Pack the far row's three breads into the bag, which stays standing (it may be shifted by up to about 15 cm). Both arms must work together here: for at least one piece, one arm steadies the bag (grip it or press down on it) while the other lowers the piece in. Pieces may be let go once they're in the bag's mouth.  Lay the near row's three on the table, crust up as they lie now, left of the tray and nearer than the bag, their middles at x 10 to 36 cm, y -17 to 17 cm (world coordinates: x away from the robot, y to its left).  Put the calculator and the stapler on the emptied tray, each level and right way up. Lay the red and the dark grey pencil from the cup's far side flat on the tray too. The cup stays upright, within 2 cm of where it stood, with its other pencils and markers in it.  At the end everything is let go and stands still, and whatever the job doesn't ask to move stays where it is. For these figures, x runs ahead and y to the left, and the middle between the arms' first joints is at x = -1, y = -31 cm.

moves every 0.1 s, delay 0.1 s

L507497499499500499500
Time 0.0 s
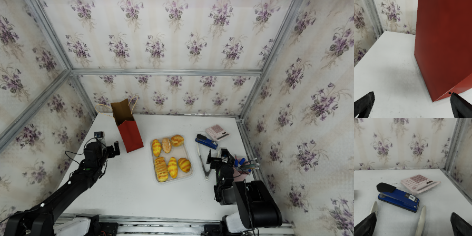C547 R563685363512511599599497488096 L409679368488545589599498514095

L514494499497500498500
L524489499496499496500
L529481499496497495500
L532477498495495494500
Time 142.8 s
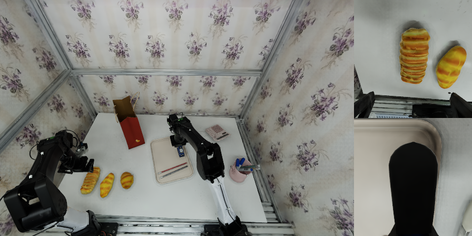C547 R506706382502599514597495524024 L384690329500600496600500502094

R500491503
R500492502
R500493501
R500496500
hold
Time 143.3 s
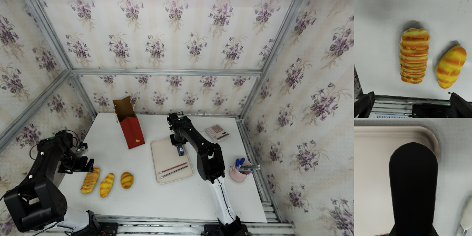C547 R506703382501599516597495524024 L384690329500600496600500502094

hold
R500502499
R500502499
R500502499
R501502499
R501502499
R500502499
R500502499
R500509499499500501490
R501516500498500503490
R500525500498500503490
R498529499498499504490
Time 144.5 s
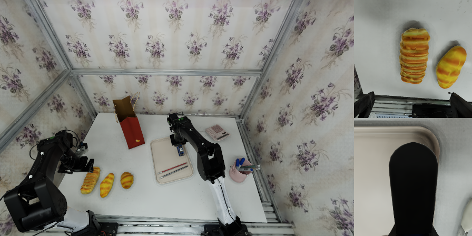C547 R506705382501599516597495524024 L384690329500600496600500502094

R498526501499499504490
R497522502500499504490
R496513503501499503521
R496509502500499503521
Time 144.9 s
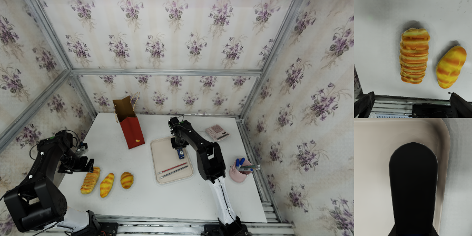C547 R506712382499599515597497524029 L384690329500600496600500502094

R497507500500499502515
R499509497
R501498494497499501500
R502487491496499500500
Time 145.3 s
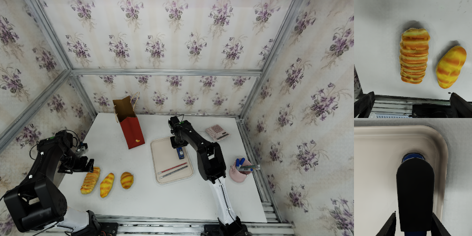C547 R505711384497598519597498524044 L384690329500600496600500502094

R510470490496501502500
R518454492497504505500
R530458494498508509500
R539470495498511511500
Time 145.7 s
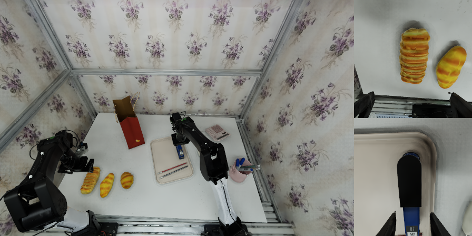C547 R508700384495598520598501522044 L384690329500600496600500502094

R537488494496510511500
R536504494495510512500
R533510498497511514500
R527510499498510514500
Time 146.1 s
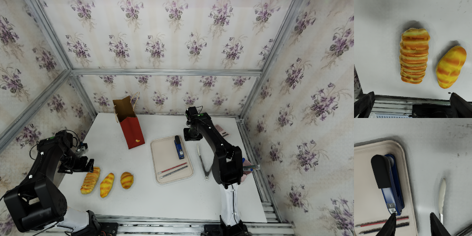C547 R525692383486597522599512508044 L384690329500600496600500502094

R527504503501511515500
R528500506504511516500
R524502504503509515500
R527502505504510515500
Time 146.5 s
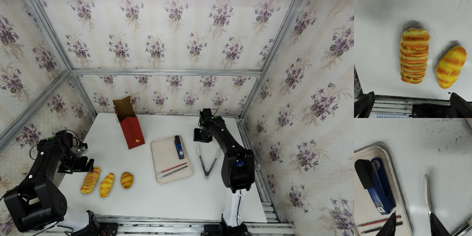C547 R536691383479594527597523498044 L384690329500600496600500502094

R528502506506510516500
R523503503505508515500
R526501505506509515500
R527499507508509516500
